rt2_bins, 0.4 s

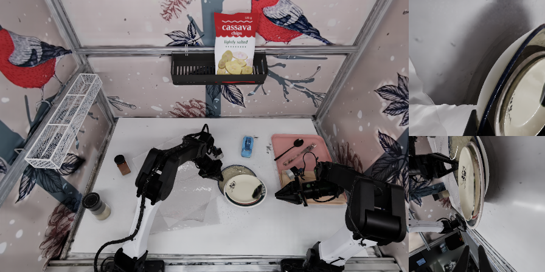R 237 -222 104, 6 86 -50, -22 -48 -85, 12. L 354 -10 23, -23 -60 -76, -24 -73 64, 6. Camera -120 63 887, 64 0 -77, -1 -100 0

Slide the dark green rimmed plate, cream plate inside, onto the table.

0 130 129 117 121 143 122 212 128 128 128 128 128 128 255
